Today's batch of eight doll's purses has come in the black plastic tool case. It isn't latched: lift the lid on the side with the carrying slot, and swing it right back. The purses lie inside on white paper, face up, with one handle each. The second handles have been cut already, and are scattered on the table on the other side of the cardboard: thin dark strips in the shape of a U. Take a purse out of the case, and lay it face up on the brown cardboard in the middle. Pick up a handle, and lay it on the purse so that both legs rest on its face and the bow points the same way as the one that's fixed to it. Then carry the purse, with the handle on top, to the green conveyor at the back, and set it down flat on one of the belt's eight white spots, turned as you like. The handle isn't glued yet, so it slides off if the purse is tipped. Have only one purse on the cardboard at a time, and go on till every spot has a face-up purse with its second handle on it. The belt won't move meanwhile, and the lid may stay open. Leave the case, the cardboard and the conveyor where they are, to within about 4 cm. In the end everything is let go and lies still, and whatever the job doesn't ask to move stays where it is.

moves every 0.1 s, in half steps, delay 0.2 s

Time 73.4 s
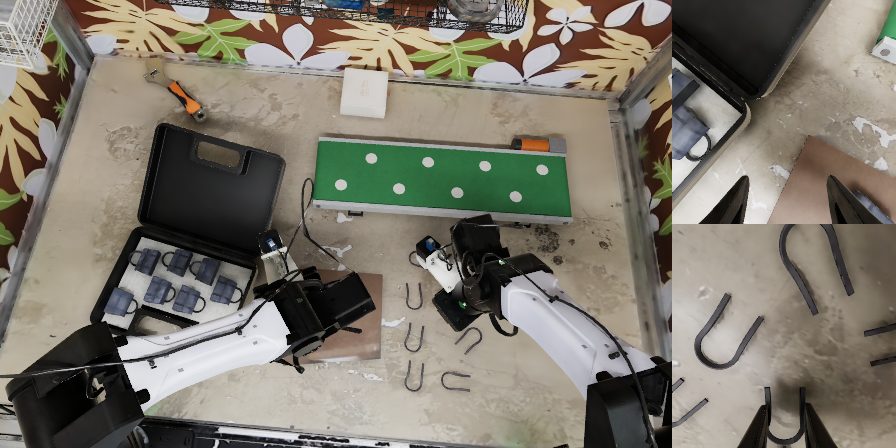C569 R556719299491599509581502559026 L484709306476581554591499541055

R425480497505550503490 L440506482468450487500
R426484501507558502490 L444502481470452485500
R428486507507562502490 L447496484473452482500
R428492509506562501490 L449492484474452479500
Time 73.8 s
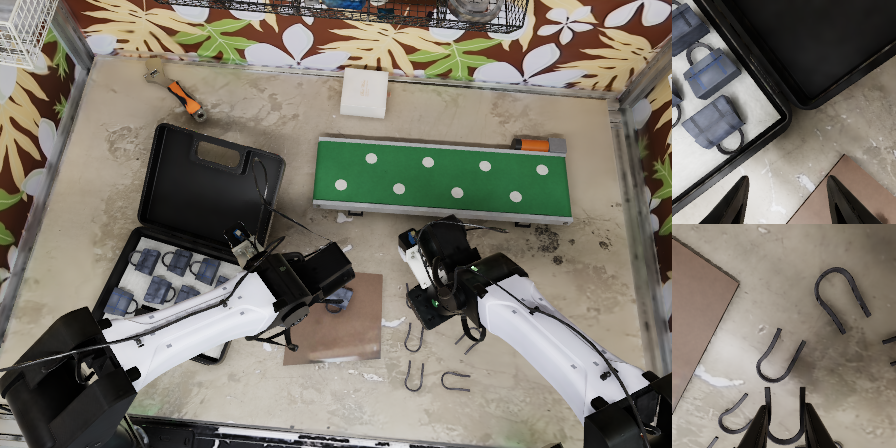C569 R543714298491599514589502546026 L475711306471589535579501562055

R428494509508564500490 L451488483476452477500
R430494509508564498490 L453486483477452475500
R430492509510564498490 L452492481479452474500
R434492510510562498490 L451500477479452474500
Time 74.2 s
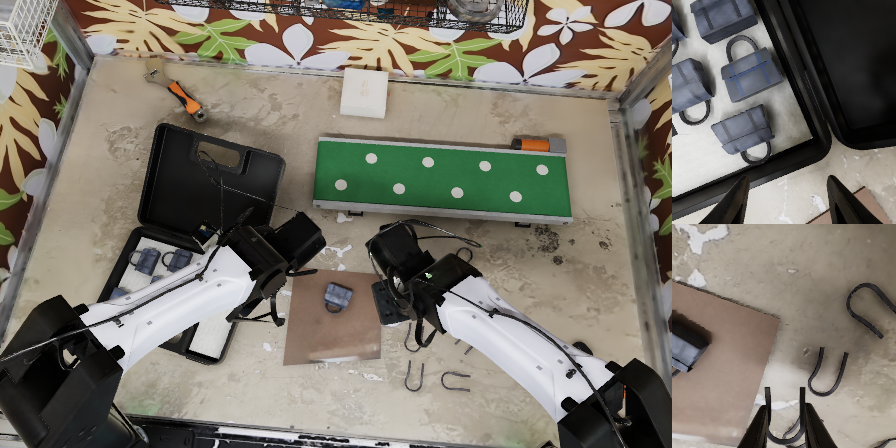C569 R530713299494598518598502521026 L468712306474595519562501578055

R460496506507548496490 L465502474483466481500
R468500504507544494490 L474506476486470483500
R472504503507540494490 L479508480488474484500
R466506504507536494490 L477510483490474484500
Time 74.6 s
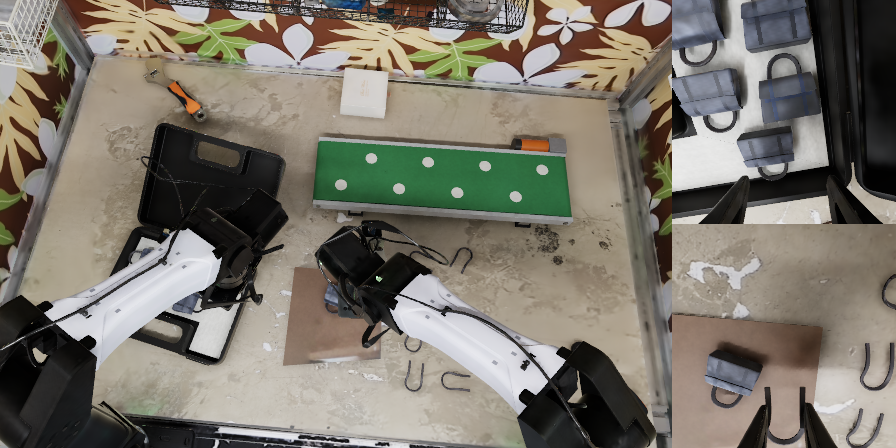C569 R518712300498597522600503497026 L461712306482598508545501589055

R474504502507528494490 L481506488492476485500
R482504502505526495490 L491498488495484489500
R486504503504522493490 L498492490496490493500
R486504501504518493490 L499492488497492495500
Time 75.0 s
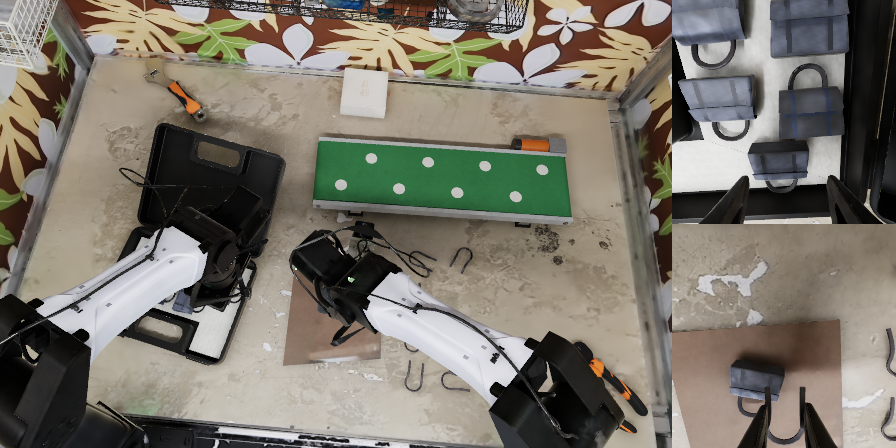C569 R512712300502597524598502482026 L458715305487599502536502593055

R488506501504516493490 L495492489497492497500
R489506498504514493490 L495492489498494499500
R490506500506514492490 L493492489496494499500
R488504501506514492490 L493496489
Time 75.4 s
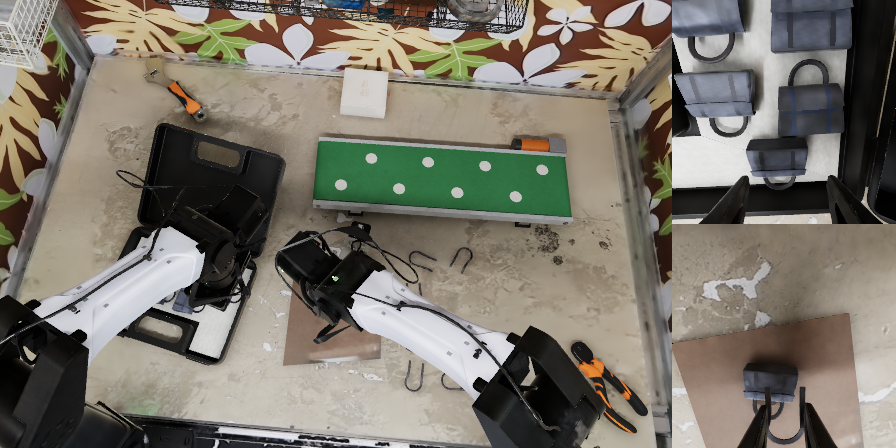C569 R509713300504597524596502473026 L458715305490599502535501594055

R494504501504510493490 L493500489
R499502502504506493490 L496500493
R504502501504504493490 L499500496
R506502501504502493490
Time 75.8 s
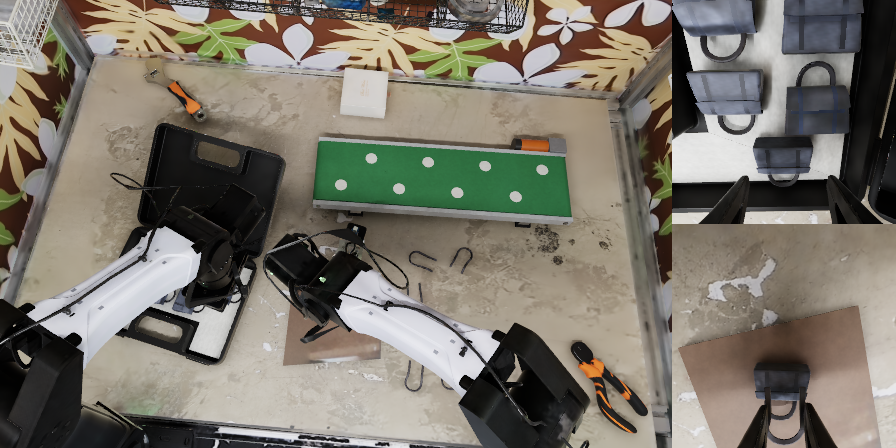C569 R507713301506597524595502468026 L458714304490600501532502595055

R504502501504502493490
R504502501504500493490
R502502501503500495490
hold
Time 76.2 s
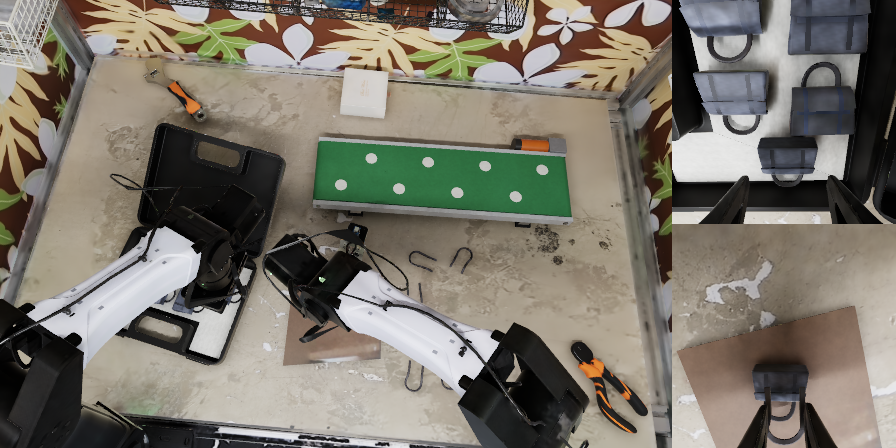C569 R507714301507597525594502467026 L457714303490599500532503595055

hold
hold
hold
hold
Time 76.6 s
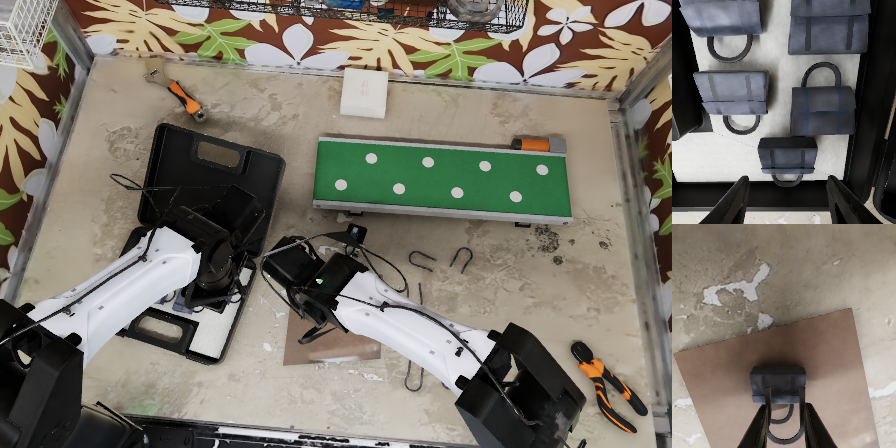C569 R508714301509596526594500467026 L457714303490599500532503595055

hold
L499506502
L497512503
L496520501
L496526501
L496524499
R498506500 L497526503
R496510501 L497528503
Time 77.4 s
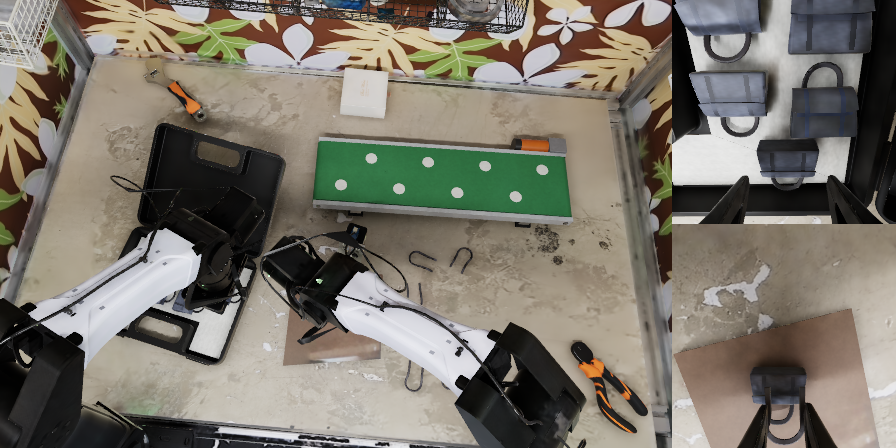C569 R508714301509596526594500467026 L457715303490600500532503595055

R496512501500502500490 L494530501
R493514504 L494530499
R491512506 L496530501
R490510509 L496530501
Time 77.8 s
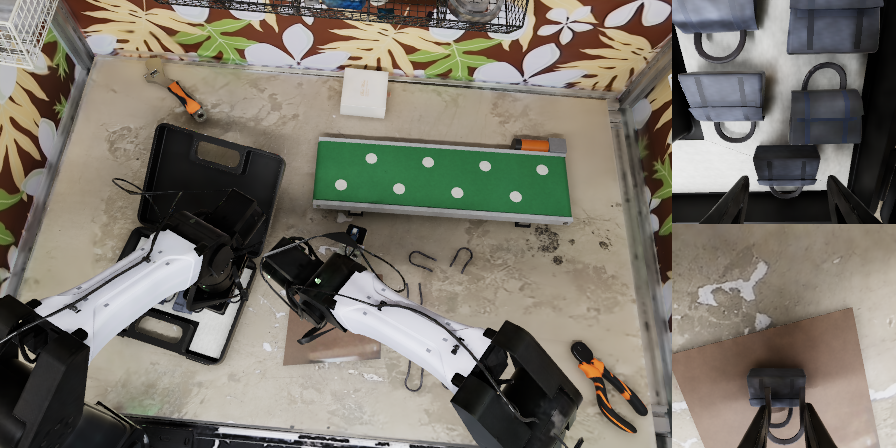C569 R508715301510596525594499467026 L457717304490600501532502595055

R490506509 L496526501
R491502506 L496520499
R493498506 L496516499
R493498506 L495514497
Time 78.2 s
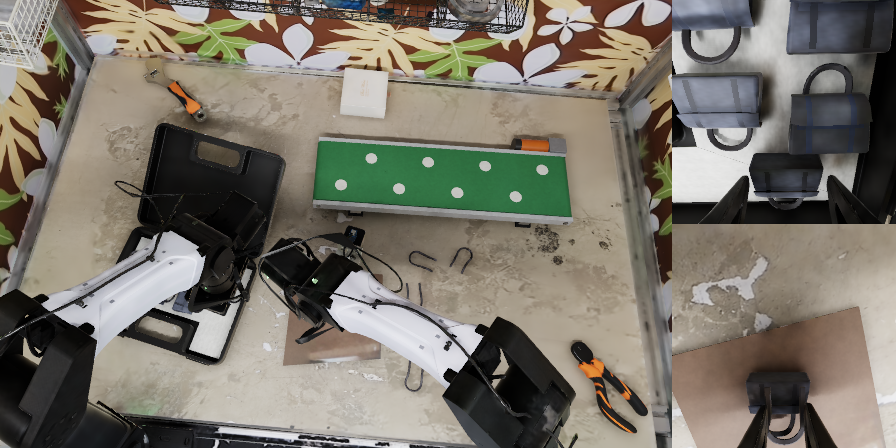C569 R507717301511596525594498466026 L458719304491600501532502595055

R495498505 L495514497
R495498505 L495514497
R495498503 L495512497
R497498503 L496508501
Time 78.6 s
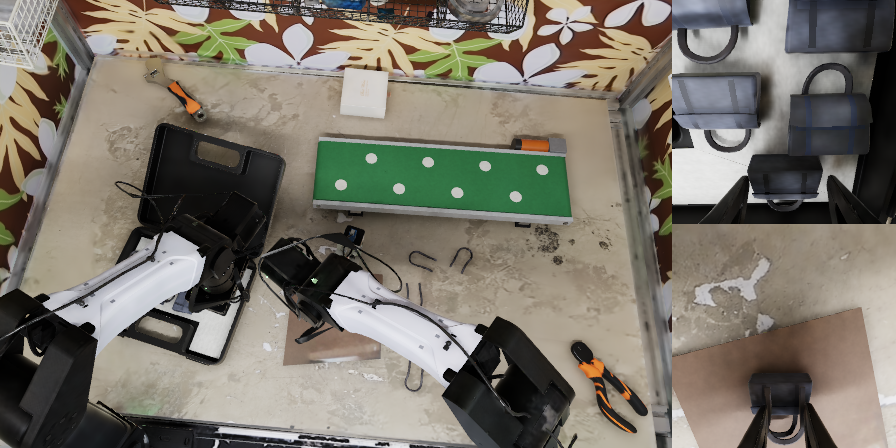C569 R507717301510596525594499466026 L458720304491600501532502595055

L497502503
hold
hold
hold
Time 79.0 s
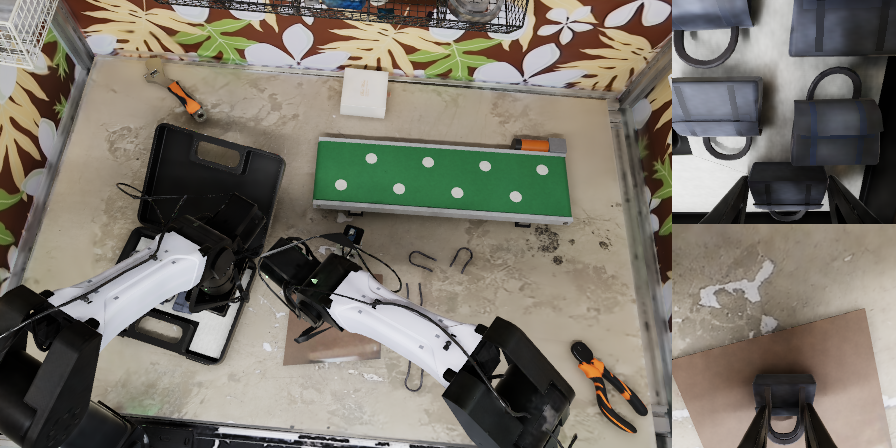C569 R506717302509596526594500466026 L457721304490600500532503595055

hold
R500500500500502500514
hold
R500498500500502500537 L500500500502500501493
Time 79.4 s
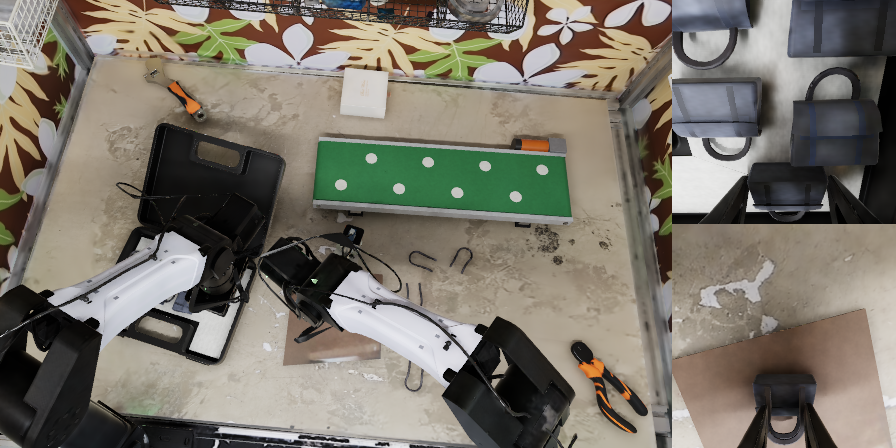C569 R506717302509596526594500466027 L457721304490600500532503595055

R502500500500500498527 L500500500502500501493
R502500500503500497514 L500500500500500500486
R504500501507500496500 L501498498500498500487
R505502503513500493500 L501498498500500500491
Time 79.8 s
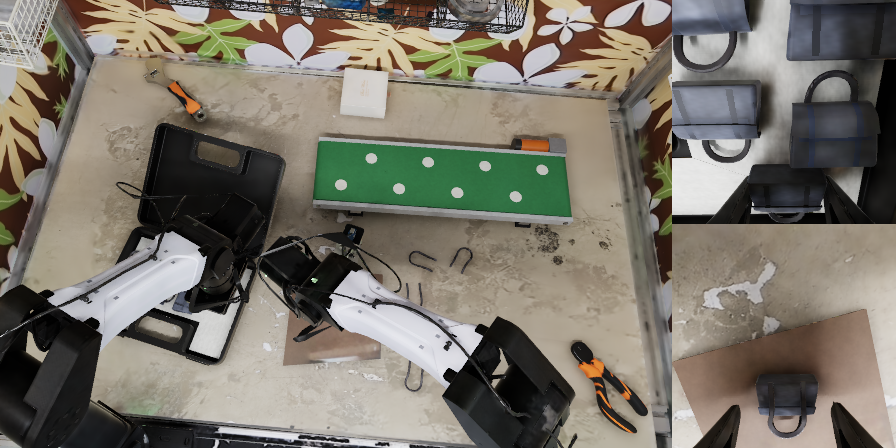C569 R506716302509596527594501465065 L457721304490599501532503595045

R507502504519500491500 L501498498500500500493
R510506508526500490500 L500482498500498500493
R513506509530502489500 L500470498
R511500512525502492500 L500468500
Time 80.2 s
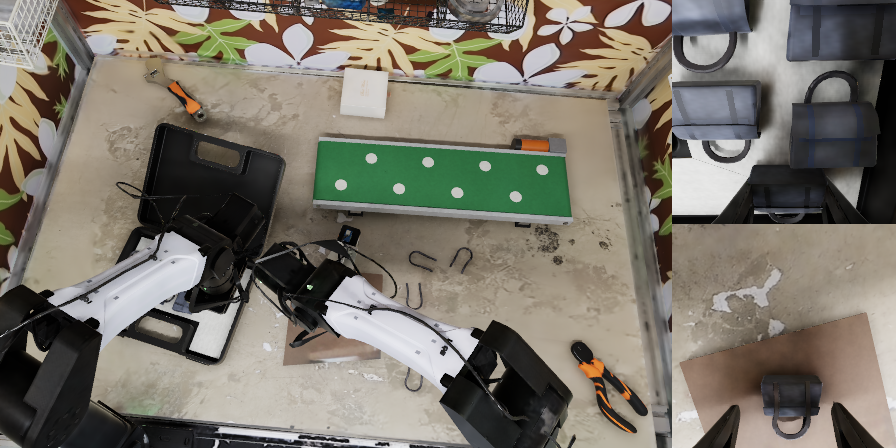C569 R506717302512594533594500466065 L457721304490599501532503595044

R508498515521502495500 L503460503
R507500513516502498500 L503456505
R510506508512502497500 L503456505
R509508504510502498500 L503460503
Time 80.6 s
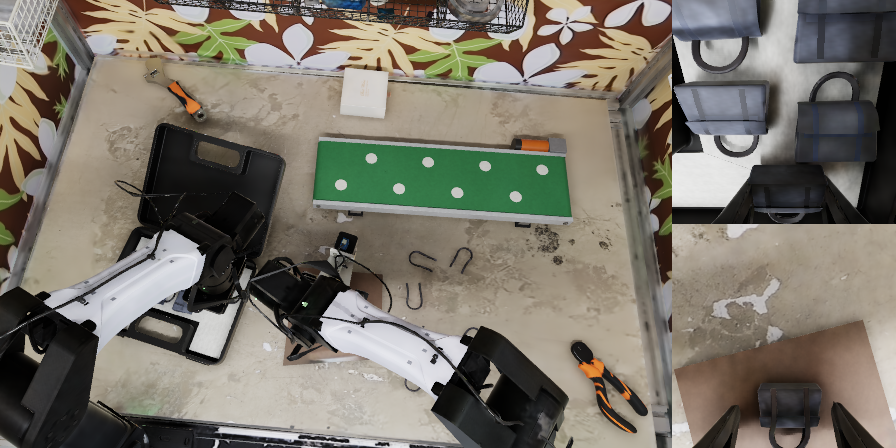C569 R506718303515589542594500466065 L456719303489599499532505594044

R507508504508502498500 L503462503
R509512502507502496500 L502462501
R508514500507500496500 L505462503
R510516498505500495500 L505466505
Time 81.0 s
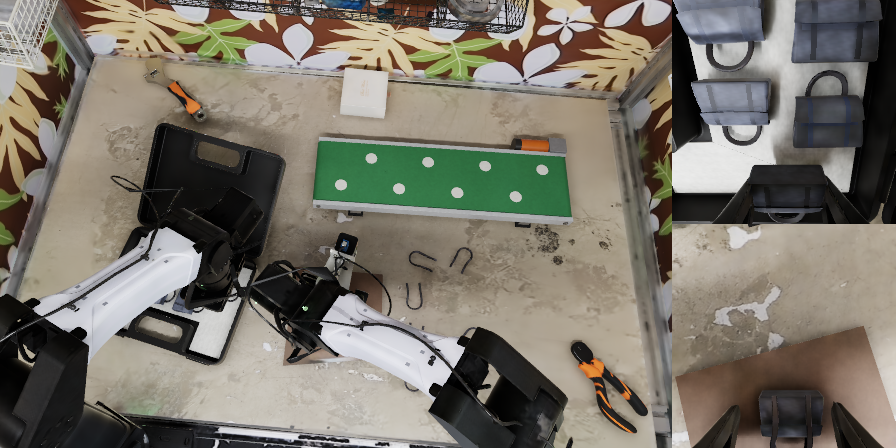C569 R506718304516587546594501466065 L456716303488599499532505594044

R510514498 L503474503
R510512500 L503478503
R510512500 L503480503
R510512498 L505480505
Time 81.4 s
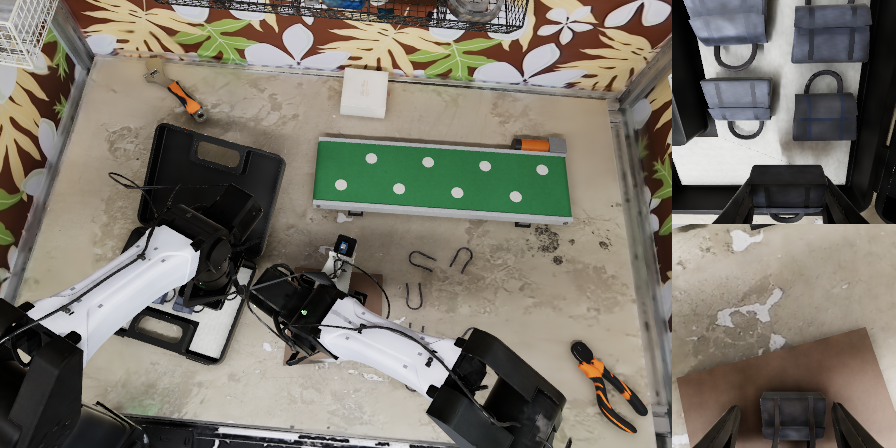C569 R506719304516586548594501466065 L456714303488599499532505595044

R510510498 L505480505
R508506498 L505482505
R504502499 L503488503
L502496500
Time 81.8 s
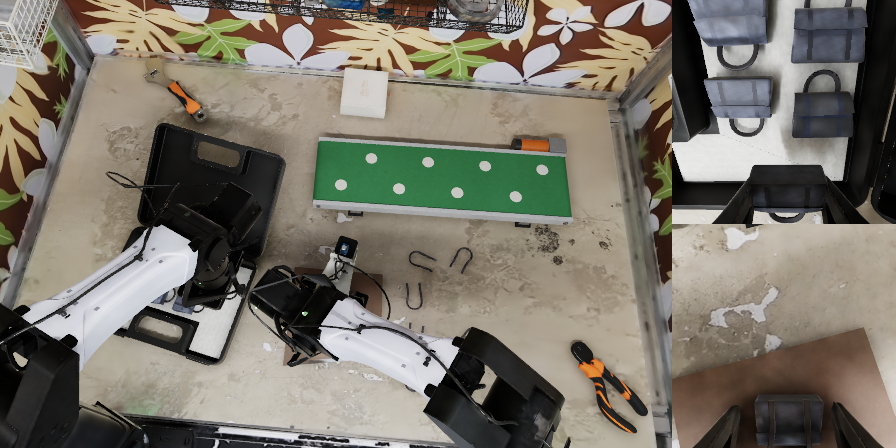C569 R507720304517586549594500466065 L456712304489599500532504595044

hold
hold
hold
hold
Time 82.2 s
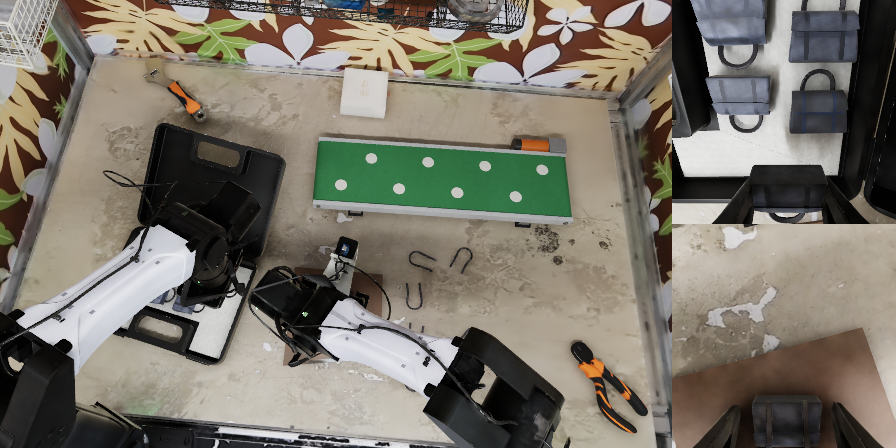C569 R507720304518586549594500466065 L456711304489599500531503595044

R502500500500500500493
R502500500500500500493
R500500500500500502486
R499498502500500502487
R499496502500500502492
R499496502
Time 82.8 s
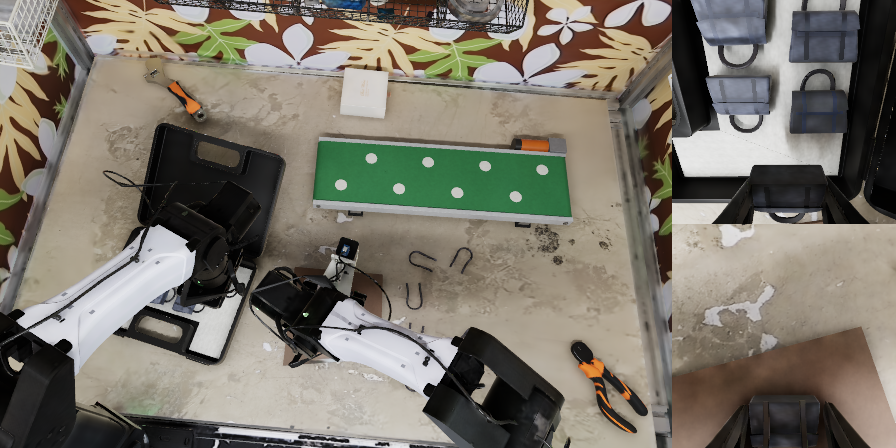C569 R507720304518586549594499466051 L456711304489599500531503595044

R498496500
R498496500
R498496500
R499496502500500502493
R498496500500500500493
R498496500500500500490
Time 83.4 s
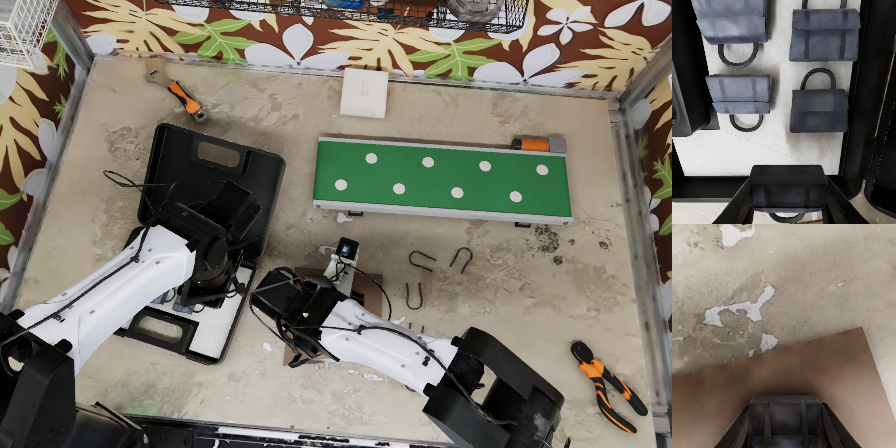C569 R507720304518586549594500466046 L457711304489599500531503595044

R498496500500500500493
R500482502500500500493
R499468502
R504452524500492502490
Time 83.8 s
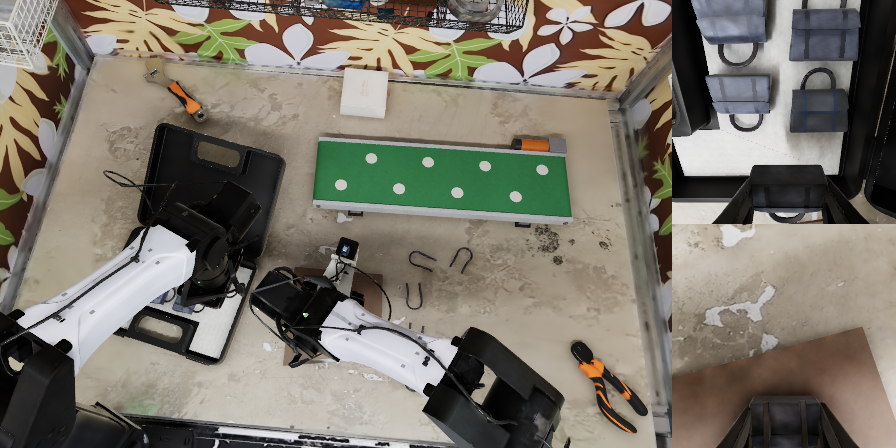C569 R507720304518586549594500466044 L457711304489599500531503595044

R505438546500486502490
R510434566501480504490
R511436578499474504490
R509442578499468502490
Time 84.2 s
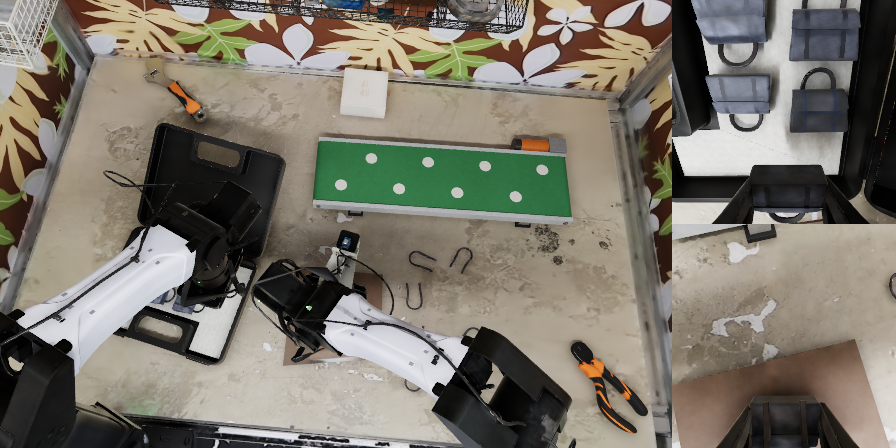C569 R508716307517585549595499468044 L457711304489599500531503595044

R500446578499464504490
R497446581499462506490
R497446583501460506490
R502454584501458506490
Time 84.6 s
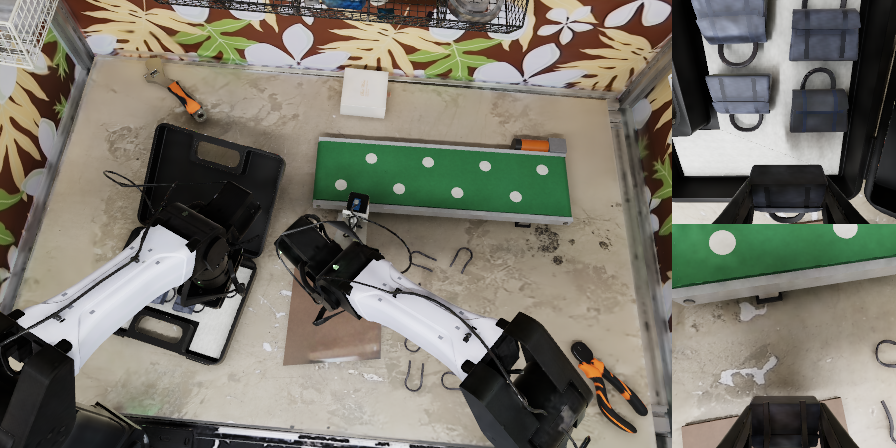C569 R513710319514586549598497478044 L457711304489599500531503595044

R502462586501456506490
R505474587501454506490
R505484587501452506490
R505498589499450504490
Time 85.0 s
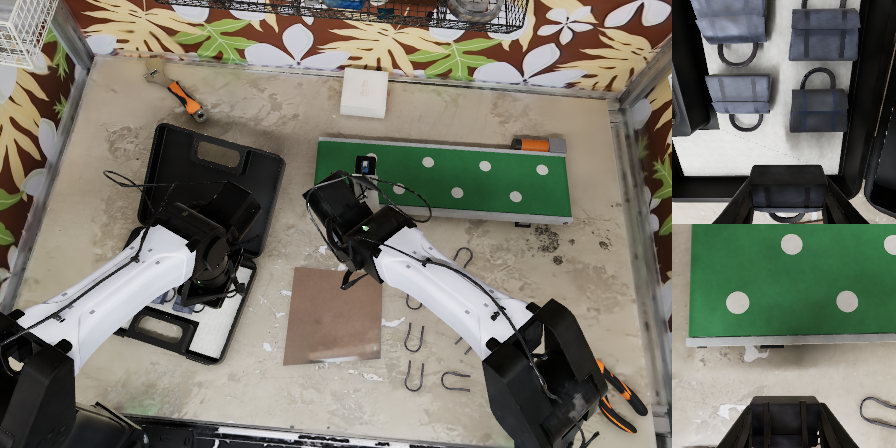C569 R517704332505586550600498493044 L457711304489599500531503595044

R503508582497450505490
R494508559499458504490
R489504550499462506490
R487500546501466506490
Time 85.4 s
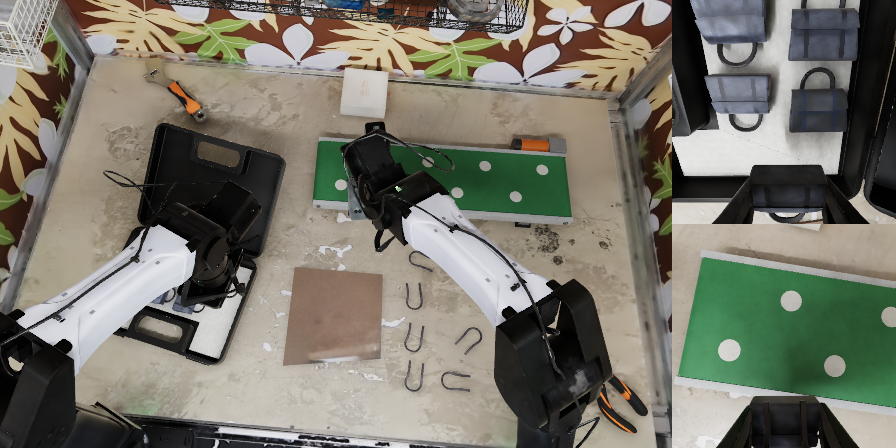C569 R523703345496587549599498510044 L457711304489599500531503595044

R487500548501468506490
R494504543499472506490
R492506529499480504490
R491508523499482504490
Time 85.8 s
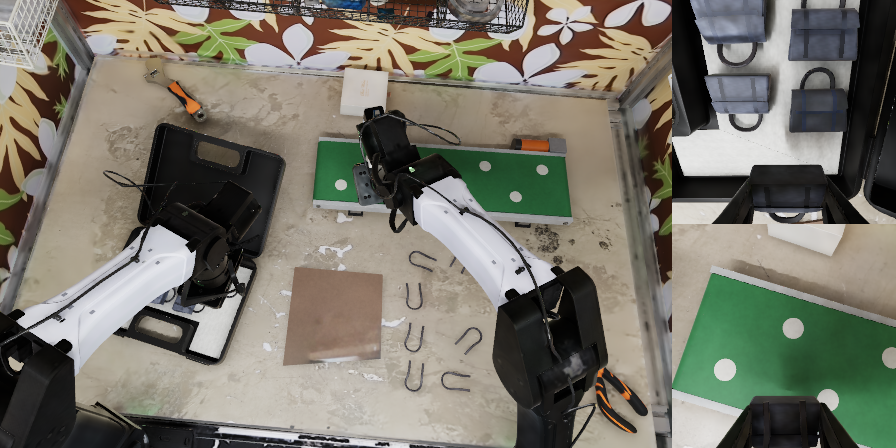C569 R524702352489587549597499523044 L457711304489599500531503595044

R488508519499482504490
R489506523499484506490
R494506526499486506490
R494506526499486506490
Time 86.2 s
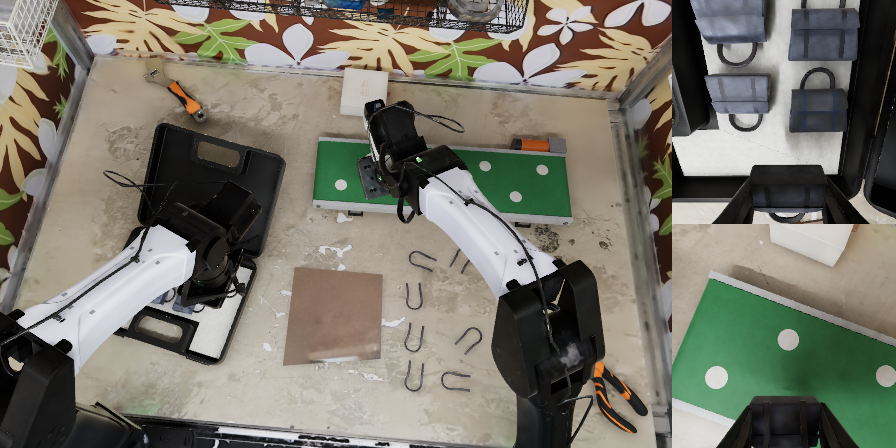C569 R525702355487587548596498529044 L457711304489599500531503595044

R493506522499486506490
R490506517499488506490
R488508511498490507490
R486506510498490507490
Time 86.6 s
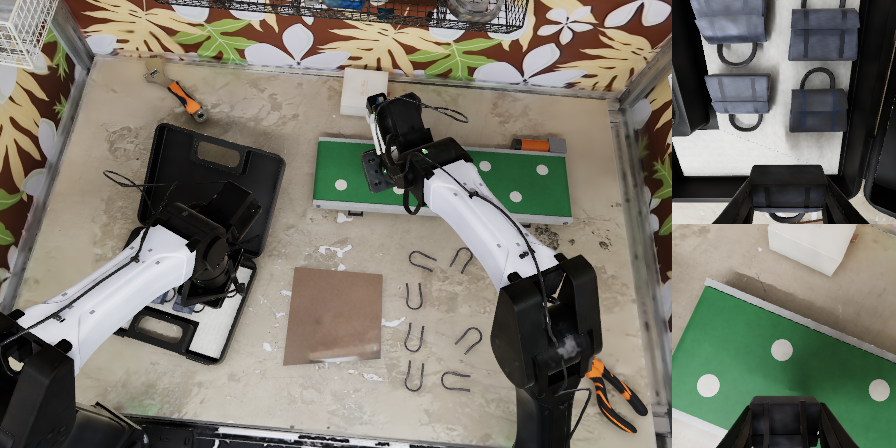C569 R526702357485587548595498532044 L457711304489599500531503595044

R486508510499492506490
R488508509499494506490
R490508509499494506490
R490506509501496506490
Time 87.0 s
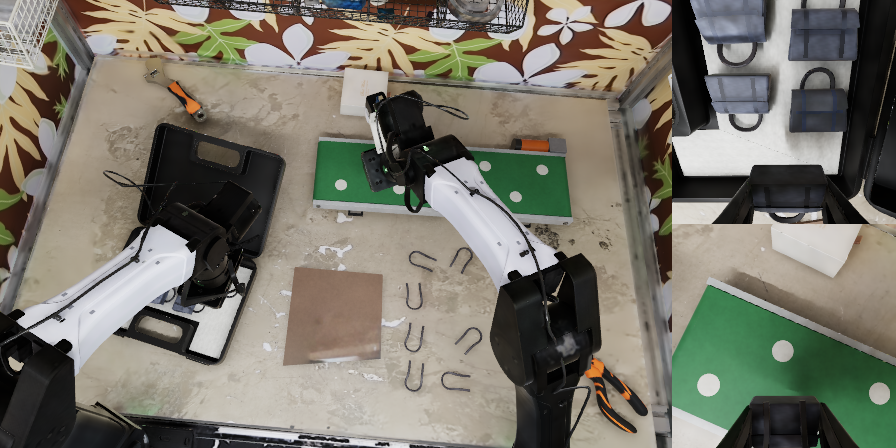C569 R526702358484587547594499534044 L457711304489599500531503595044

R492500508
R494494508
R495494505
R497496503
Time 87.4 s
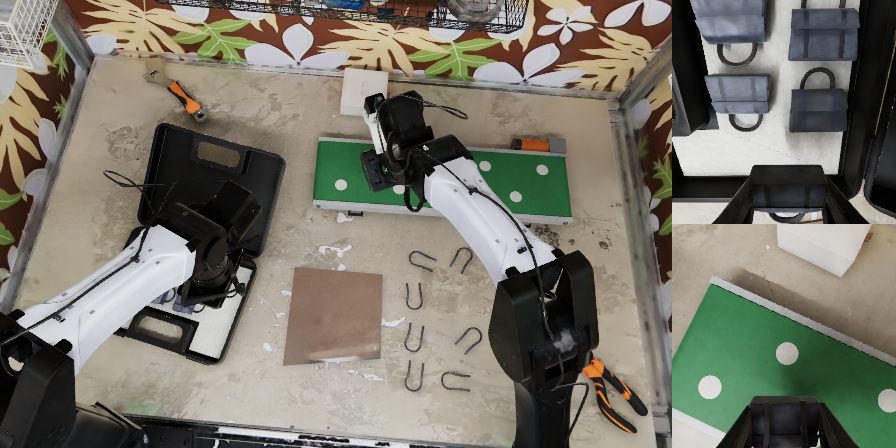C569 R525704358481587546593501536044 L457711304489599500531503595044

hold
hold
hold
hold
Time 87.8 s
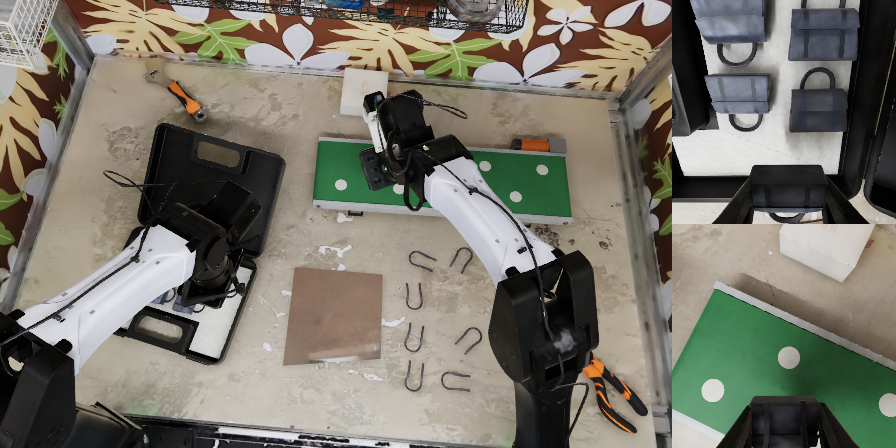C569 R525703359481586546593502536044 L457711304489599500531503595044

L514500499500512500490
L530500495500522500490
L549500490500536500490
L560500492500544500490
L566500490500548500490
L566500492500550500490
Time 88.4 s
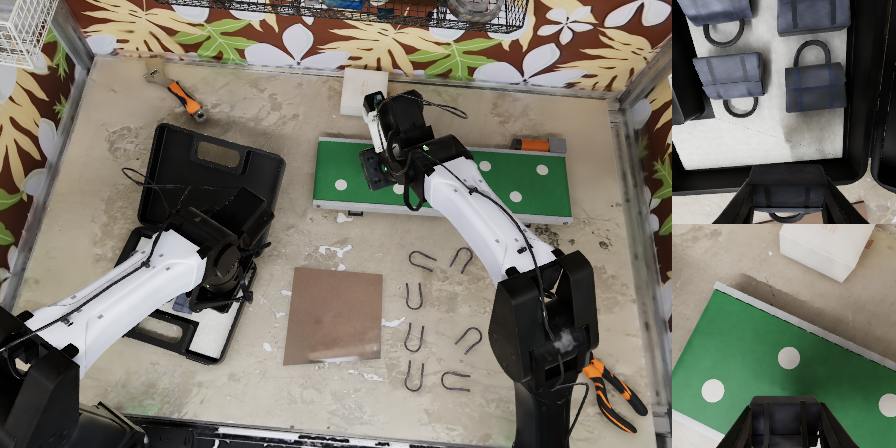C569 R525703359481586546593502536044 L463711302490599502545503589044

L566500490500550500490
L564502493500550500490
L564502491500550500490
L566500492500552500490
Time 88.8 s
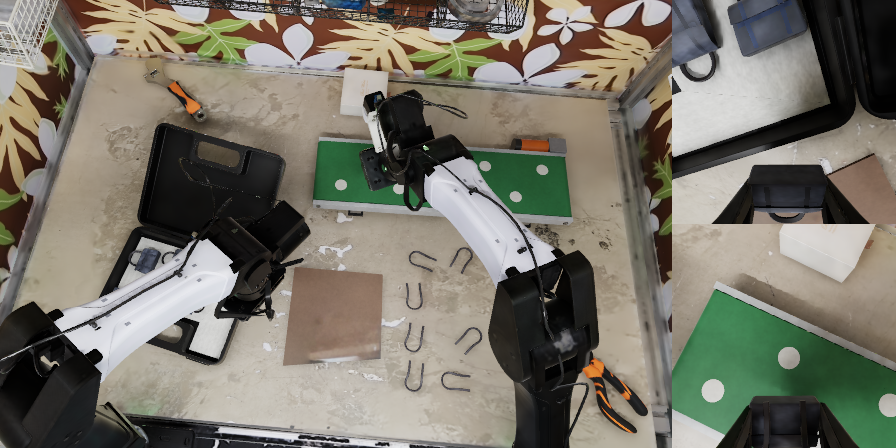C569 R525703359481586546593502536044 L473711300491599504563503577044

L568502490500552500490
L568502490500554500490
L566506490500552500490
L566510490500552500490
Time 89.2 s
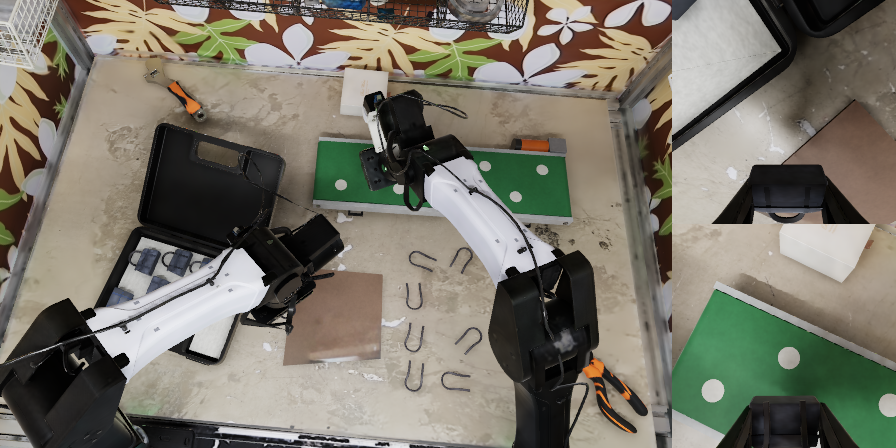C569 R525703359481586546593502536044 L485711297492600506583503556044

R497504513 L568512492500552500490
R494508524 L568514490500552500490
R493510522 L548510495500540500490
R495522522 L533518498500530500490
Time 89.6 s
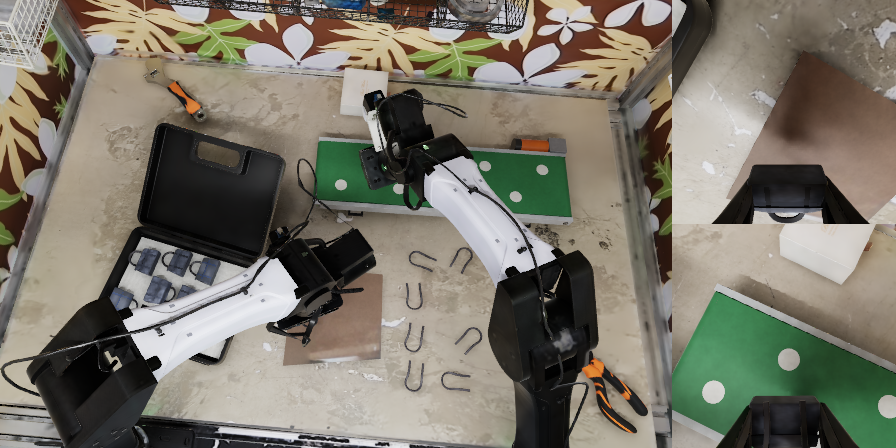C569 R524702361480585548593502536044 L496713295494599508594503533044

R495526522493500498490 L521524501500522500490
R494524528493500498490 L521530503502518500490
R497526521493500498490 L517528502501512498490
R503528512493500498490 L511522502501508498490
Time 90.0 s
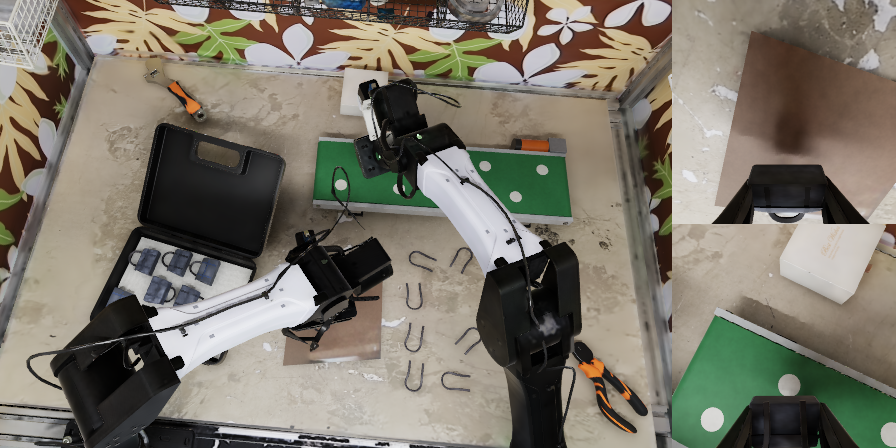C569 R522703366480585549593502536044 L499715294494600508598504522044

R505530505493500496490 L505520503
R506528507493500498490 L498524500
R506524507495500497490 L496524499
R507524502 L493526498
